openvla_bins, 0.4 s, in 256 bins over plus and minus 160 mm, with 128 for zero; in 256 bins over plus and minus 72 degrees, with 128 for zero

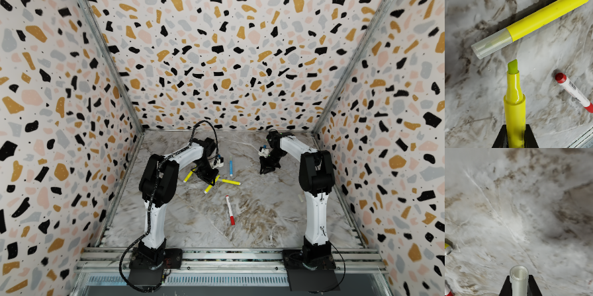R 214 129 980, -32 70 64, 93 11 34, 14. L -52 174 908, 26 76 60, 78 20 -59, 14. Camera 875, 1 -64 -77

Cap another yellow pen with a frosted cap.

77 143 108 133 156 188 0 148 133 122 114 147 129 0
